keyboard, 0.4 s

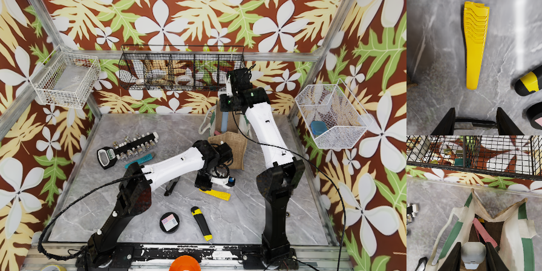R 99 575 629, -18 71 68, 98 8 18, 27. L 11 798 380, -2 100 4, -25 3 -97, 46. Camera 886, 0 78 63, 100 0 0

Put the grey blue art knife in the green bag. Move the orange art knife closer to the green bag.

R> d2 f57 w8 k4 q6 l2 x6 L> a52 r9 w19 i3 q7
